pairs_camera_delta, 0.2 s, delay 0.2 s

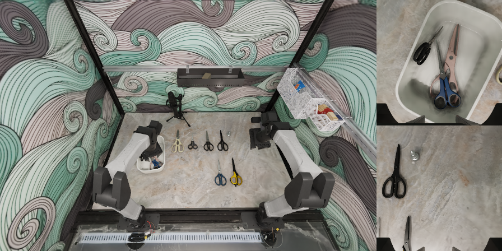R 370 127 839, -1 29 96, 100 -2 1, 41. L -193 182 838, -23 43 87, 84 -36 40, 48. Camera 878, 0 -65 -76

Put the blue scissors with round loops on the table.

R: position x=+0 y=+0 z=+0 grip=-1 | L: position x=-13 y=-13 z=-8 rotation rx=+2.7 ry=+0.8 rz=-2.5 grip=-1
